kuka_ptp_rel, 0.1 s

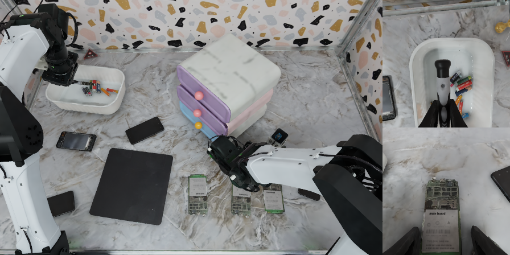R joints 43 106 49 -31 47 87, 291 -204 22, 52 -53 -68, -70 -71 1, 65. L joints 4 133 125 -69 -17 -75, 496 397 119, 20 30 -93, 97 -16 16, 14. Camera 7 -5 697, 50 3 -87, 3 -100 -2

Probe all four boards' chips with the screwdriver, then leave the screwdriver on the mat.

R: PTP_REL {A1 0.06, A2 0.04, A3 0.00, A4 0.04, A5 0.00, A6 0.08}
R: GRIP(66.4)
L: GRIP(0.0)
